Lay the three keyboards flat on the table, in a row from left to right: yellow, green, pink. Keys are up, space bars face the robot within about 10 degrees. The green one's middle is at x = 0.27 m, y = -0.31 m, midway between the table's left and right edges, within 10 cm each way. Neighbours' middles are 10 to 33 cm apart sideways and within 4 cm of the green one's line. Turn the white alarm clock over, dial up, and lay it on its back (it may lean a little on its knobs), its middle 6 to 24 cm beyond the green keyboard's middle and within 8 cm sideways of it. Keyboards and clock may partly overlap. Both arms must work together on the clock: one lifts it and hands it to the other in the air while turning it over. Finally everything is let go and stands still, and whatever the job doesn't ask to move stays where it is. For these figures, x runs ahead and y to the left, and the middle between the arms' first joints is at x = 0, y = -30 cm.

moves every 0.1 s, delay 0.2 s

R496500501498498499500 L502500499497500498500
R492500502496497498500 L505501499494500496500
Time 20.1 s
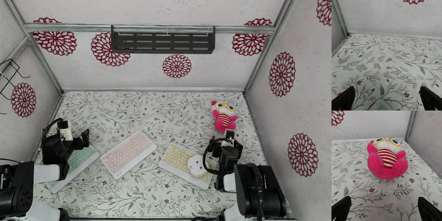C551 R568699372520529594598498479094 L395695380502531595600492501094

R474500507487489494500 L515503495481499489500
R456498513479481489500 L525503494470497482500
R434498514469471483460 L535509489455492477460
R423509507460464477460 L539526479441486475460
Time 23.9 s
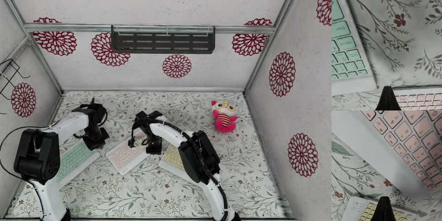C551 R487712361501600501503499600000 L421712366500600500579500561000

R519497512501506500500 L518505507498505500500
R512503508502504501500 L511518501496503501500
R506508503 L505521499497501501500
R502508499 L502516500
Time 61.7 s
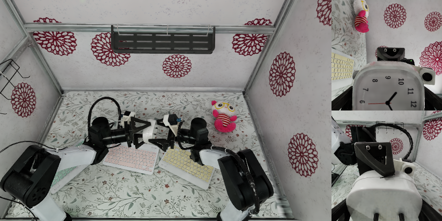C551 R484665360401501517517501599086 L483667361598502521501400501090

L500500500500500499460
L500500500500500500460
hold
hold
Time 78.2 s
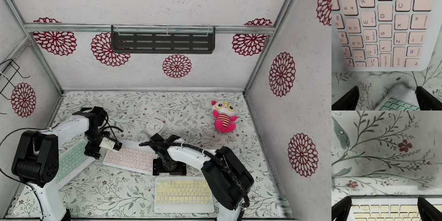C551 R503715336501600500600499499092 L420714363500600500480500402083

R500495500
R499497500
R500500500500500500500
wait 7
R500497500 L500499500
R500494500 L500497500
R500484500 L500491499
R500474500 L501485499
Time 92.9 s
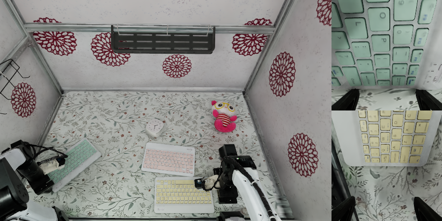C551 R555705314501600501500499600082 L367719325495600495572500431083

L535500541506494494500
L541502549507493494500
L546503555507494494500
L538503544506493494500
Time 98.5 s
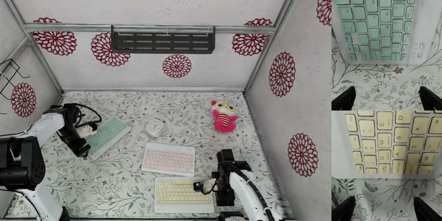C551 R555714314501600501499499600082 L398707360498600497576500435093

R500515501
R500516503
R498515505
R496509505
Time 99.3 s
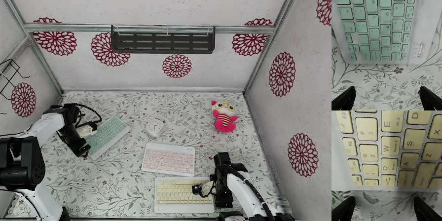C551 R555719313504600500496500600082 L398707360498600497576500435093

R455501501501507506500
R450501501501509507500
R444500502501511508500
R435499502501509507500
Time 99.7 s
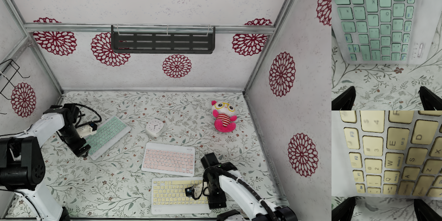C551 R549719313507600501493500600082 L398707360498600497576500435093

R448500504501513507500
R455503505502513506500
R455504504501510505500
R454506505501509506500
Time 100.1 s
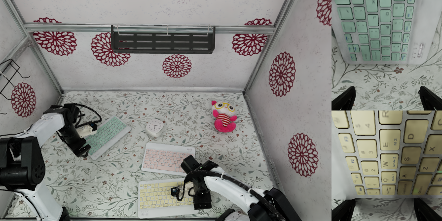C551 R534719312506600500494500600082 L398707360498600497576500435093

R451505505501508507500
R449504505501507508500
R447502505501507509500
R445504506501506509500
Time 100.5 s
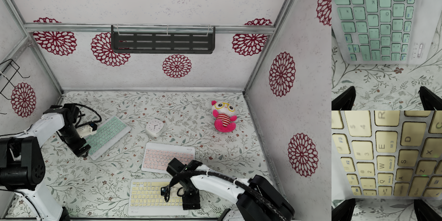C551 R525719312509600500498500600082 L398707360498600497576500435093

R439502506502507510500
R432501506502506509500
R439503506501506510500
R448505507502507508500
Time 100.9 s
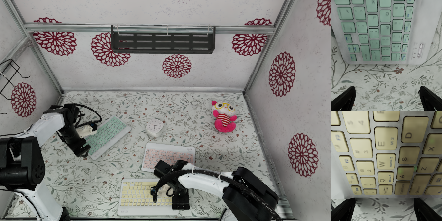C551 R513719312509600500500500600082 L398707360498600497576500435093

R448507507501506507500
R445505507502505507500
R436504508502505507500
R433506507502504509500
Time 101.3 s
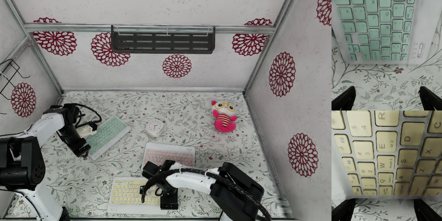C551 R504719312507600500502500600082 L398707360498600497576500435093

R428508508502504506500
R432507506502504508500
R426509508502504506500
R439508505501504508500
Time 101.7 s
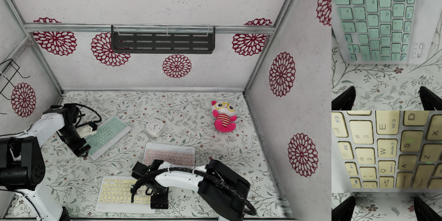C551 R492719313508600500504500600082 L398707360498600498576500435093

R447510505501505506500
R440507508501505504500
R447505505502504505500
R456507505502504503500
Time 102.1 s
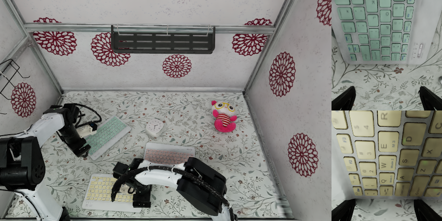C551 R476719314505600500505500600082 L398707360498600498576500435093

R458509505501504502500
R458511506501504501500
R458511505501503501500
R459513504502503500500
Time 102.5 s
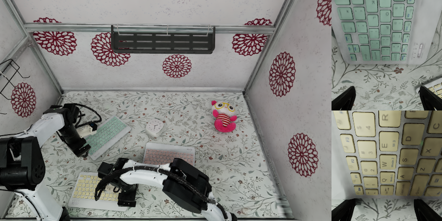C551 R463719314502600500507500600082 L398707360498600498576500435093

R461515504502503500500
R462517504502503500500
R464518505502503502500
R460518505502503505500
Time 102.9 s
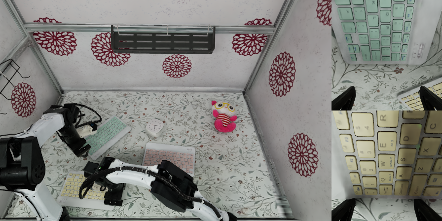C551 R449719315500600500509500600082 L398707360498600498576500435093

R450518507503503509500
R457520505503502512500
R462521505503502512500
R458522507503502514500
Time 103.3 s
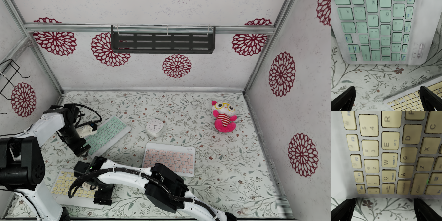C551 R439719316495600501510500599082 L398707360498600498576500435093

R461521507503502514500
R467521506503502512500
R480511505502502508500
R492502503502501504500
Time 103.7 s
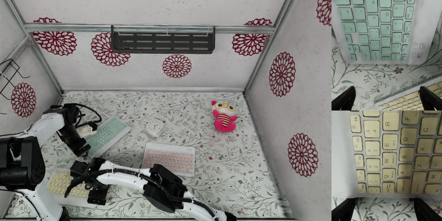C551 R431719316483599502511500599082 L398707360498600498576500435093

R501495502
R505488502
R505485502
R505483502
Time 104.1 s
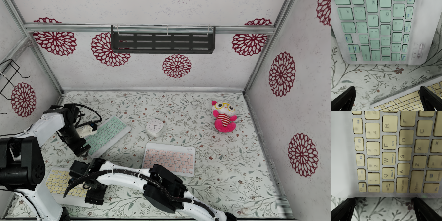C551 R428719317479598502512500599082 L398707360498600498576500435093

R502483503
R501485503502501502500
R499486504502501503500
R498488504502501503500
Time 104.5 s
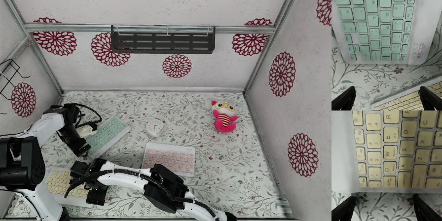C551 R430719316480598502512500599082 L398707360498600498576500435093

R500500500500500500500
hold
hold
hold
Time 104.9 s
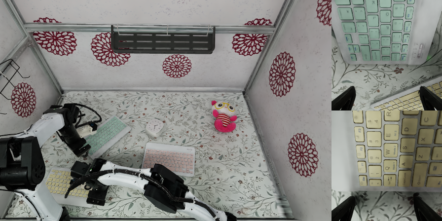C551 R430719316481598502512501599082 L398707360498600498576500435093

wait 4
R499496500
R499493500
R499482500
R499472500
R501463509
R506461516501500500500
R522467537502500496500
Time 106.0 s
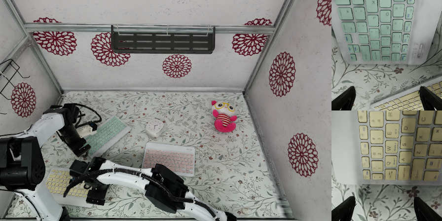C551 R431715316482598501512501599082 L398707360498600498576500435093

R536474557503500493500
R553488573502500489500
R563496579502500487500
R567502573501498486500
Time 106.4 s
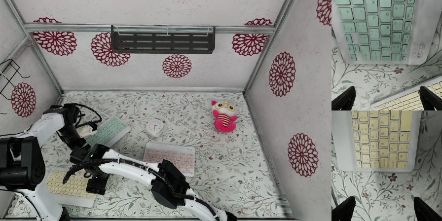C551 R435704325482598502513500599082 L398707360498600498576500435093

R567505566500496486500
R559513552500494488500
R551520542499494490500
R534527524499494492500
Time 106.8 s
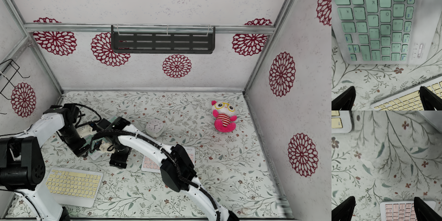C551 R452703347492600503518499598082 L398707360498600498576500435093

R520528514500495495500
R506522508502495498500
R501516506503496499500
R499507508503497500500
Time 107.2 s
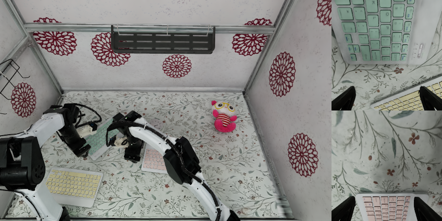C551 R466711356501600499516501599082 L398707360498600498576500435093

R500504507503498500500
R502503505502498499500
R502503505502498499500
R503503504
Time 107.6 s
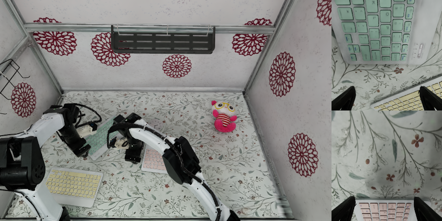C551 R466713357500600499514501599082 L398707360498600498576500435093

R503503504
R503503503
R503502502
R502502501
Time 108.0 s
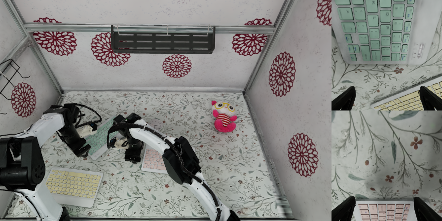C551 R465713357500600500513500599082 L398707360498600498576500435093

hold
hold
hold
R500502500
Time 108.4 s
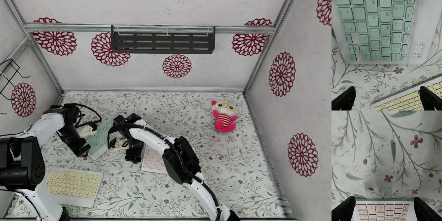C551 R466713358501600501512499599082 L398707360498600498576500435093

R500505500
R500510500
R500515500
R499519501
R498521502
R499520502
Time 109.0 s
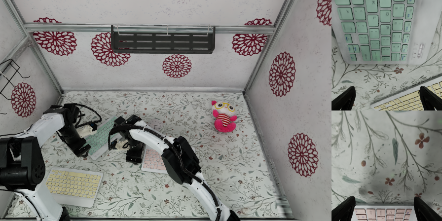C551 R466716357501600500512500599082 L398707360498600498576500435093

R500521502
R506519500
R510519499
R520517497
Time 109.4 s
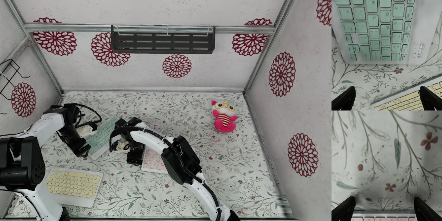C551 R467719357500600501512499599082 L398707360498600498576500435093

R529516497
R542514495498499496500
R551514493497498494500
R554513493497497493500
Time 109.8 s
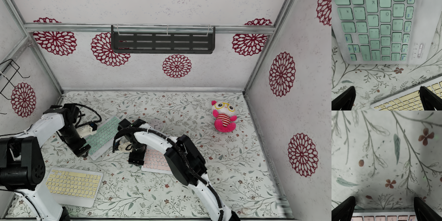C551 R467719357495600503512497599082 L398707360498600498576500435093

R553511492498497492500
R552509492498497492500
R552511492498497492500
R552509492498497492500
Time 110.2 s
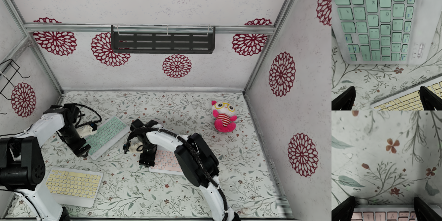C551 R480719356493600503511498599082 L398707360498600498576500435093

R552508492498496492500
R552505492498496492500
R552502492498496492500
R551503492498496492500
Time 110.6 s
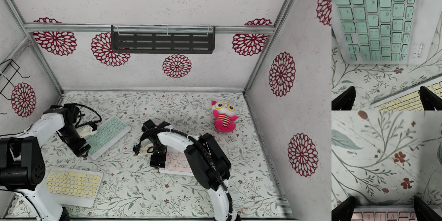C551 R492719354493600503509498600082 L398707360498600498576500435093

R550502492498496493500
R548503493499496494500
R547502493499496495500
R545500494499496495500
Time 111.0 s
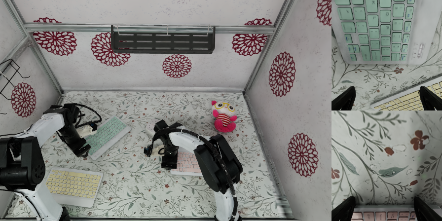C551 R503719353496600502507499600082 L398707360498600498576500435093

R545500494499496495500
R544501494499496496500
R544501494500496496500
R542502494500496497500
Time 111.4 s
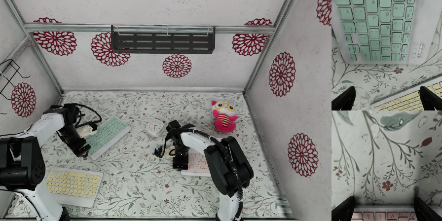C551 R516719352497600501505499600082 L398707360498600498576500435093

R539504495500496496500
R531500495499496496500
R524499495499497496500
R514494495499497496500
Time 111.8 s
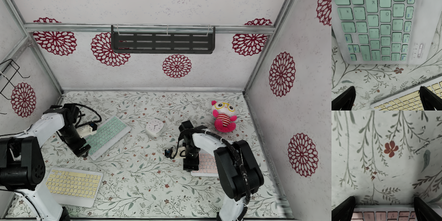C551 R527719351496600502503498600082 L398707360498600498576500435093

R507489495499498496500
R501484495499499497500
R496479496
R495479499
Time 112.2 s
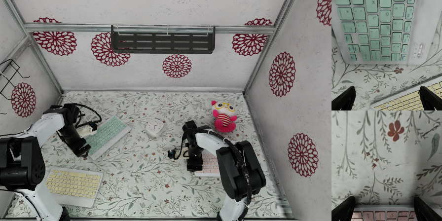C551 R530719350499600501501499600082 L398707360498600498576500435093

R494480501
R496484501
R497487501502502501500
R497490502502502501500
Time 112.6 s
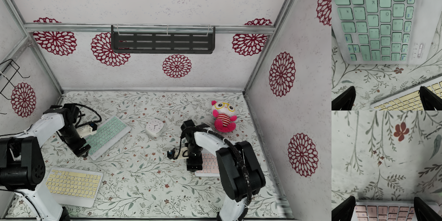C551 R530717349501600499499501600082 L398707360498600498576500435093

R497491502503502501500
R500500500500500500500
hold
hold
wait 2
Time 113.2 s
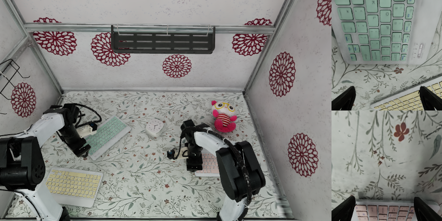C551 R530716349501600499499501600082 L398707360498600498576500435093

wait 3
R500497499 L500499503501497500500
R500494499 L500497506501494500500
R500486499 L501493520502479500500
R500477499 L501488534502465501500
R499470502501500500460 L502487550504449501500
R498466504502500501460 L503489555503438501500
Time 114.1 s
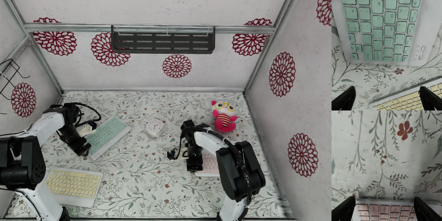C551 R530716348502600497499503600082 L397706362498600498582500442093

R499472503502500501460 L504495554502430500500
R500479500502500501460 L506498553502426499500
R500486499501500501466 L508502550501426498500
R499488501502500501488 L508503548501426498500
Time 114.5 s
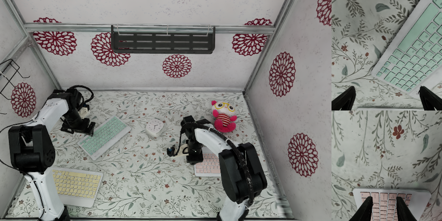C551 R530710349502600498499502600023 L397703382498600503600502496093

R498489502 L508511538500438498500
R498489503503500501500 L507518526499448499500
R498489504503500501500 L506524509497466499500
R499492503 L505525502497479500500
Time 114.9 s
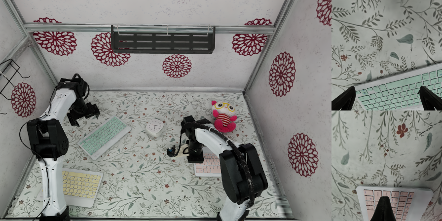C551 R530710348503600496499504600000 L398704399498600507585498552093

R499497502 L504518500498489501500
L504515501499494501500
L504511503500497501500
L504510502
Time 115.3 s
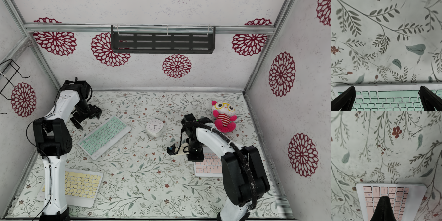C551 R530707349501600499499501600000 L399710400498600503567499574093

L504508501
L504507501
L504507500
L503507500
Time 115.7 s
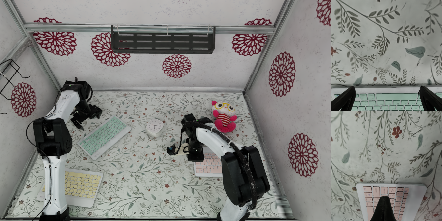C551 R530707349501600499499501600000 L399711401498600504566498575093

L501505500
L499503500
L498501500
L498500500
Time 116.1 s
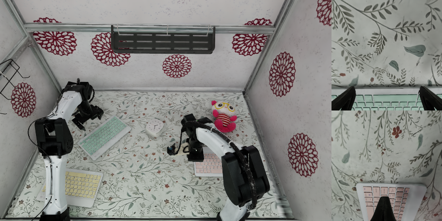C551 R530707349501600499499501600000 L401713401498600503566499575093

L498499500
hold
hold
hold
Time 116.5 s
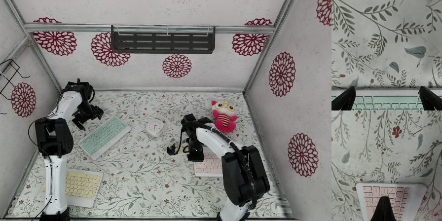C551 R530707349502600499499501600000 L401713401497600503566499575093

L500500500
L500503500
L500509500
L500514500
L500518501
L500517503
L500518503
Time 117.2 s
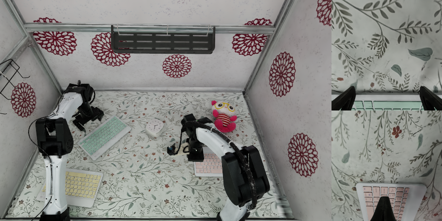C551 R530707349502600499499501600000 L400716400497600502566500575093

L501519502
L503517498499500499500
L506518495
L513516489497500497500
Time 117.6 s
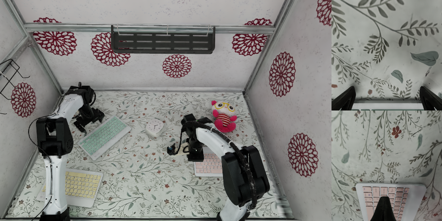C551 R530707349502600499499501600000 L401719401497600503566500575093

L520515483496500496500
L528513475495499495500
L537511468494499493500
L543510463493498493500
